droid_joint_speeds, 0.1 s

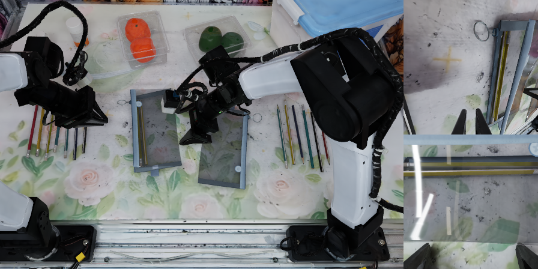R joints 36 119 66 -13 -39 -54, 287 28 14, -9 69 -72, 99 14 0, 90. L joints 1 93 49 -40 30 -9, 279 221 52, 10 -50 -86, 11 -85 51, 11. Camera -119 -8 704, 48 -2 -88, 0 -100 2

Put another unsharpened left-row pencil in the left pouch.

[0.00, 0.00, 0.00, 0.00, 0.00, 0.00, 0.05, -0.18, 0.37, 0.56, -0.29, -1.03, -0.06, 0.89]
